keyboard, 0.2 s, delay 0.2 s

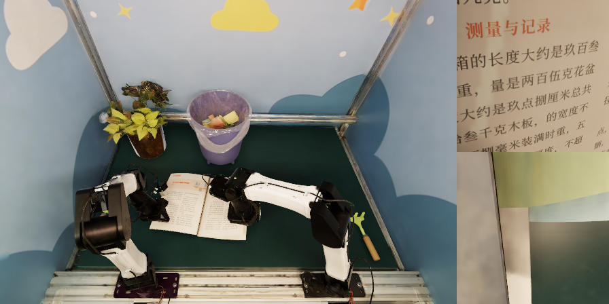R 91 791 332, 18 98 -5, 97 -18 -14, 0. L -207 846 365, 50 86 -9, 86 -51 -9, 0. Camera 872, 3 77 64, 100 -4 0

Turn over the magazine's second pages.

R> a1 r2 j1
